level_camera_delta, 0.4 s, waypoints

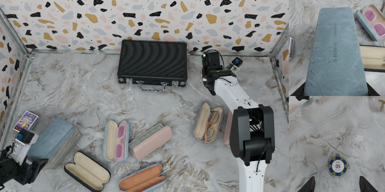R 327 874 558, 51 75 42, 64 0 -77, 63. L -337 766 222, 33 75 57, 88 -3 -48, 66. Camera 933, 0 87 50, 100 0 0

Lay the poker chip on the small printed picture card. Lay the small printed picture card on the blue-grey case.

R505502498502503497501 L480565530527503490460
